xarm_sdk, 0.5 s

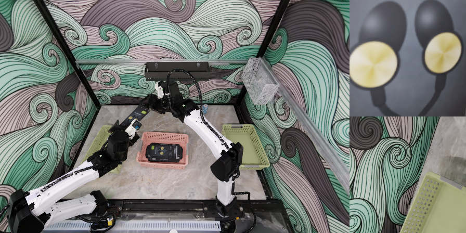R 385 77 370, 43 81 -40, 31 -55 -78, 58. L 316 187 278, 97 14 -22, -7 -67 -74, 93. Camera -133 -66 883, 65 1 -76, 0 -100 -1
right.set_servo_cartesian([385.3, 77.1, 369.8, -117.2, -29.2, -13.7])
right.set_gripper_position(523)
left.set_servo_cartesian([316.0, 187.2, 278.5, -106.8, -39.7, -71.0])
left.set_gripper_position(840)

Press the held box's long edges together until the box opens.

right.set_servo_cartesian([385.1, 77.0, 369.4, -117.2, -29.2, -13.6])
right.set_gripper_position(465)
left.set_servo_cartesian([352.8, 163.4, 283.1, -97.9, -41.3, -78.7])
left.set_gripper_position(850)
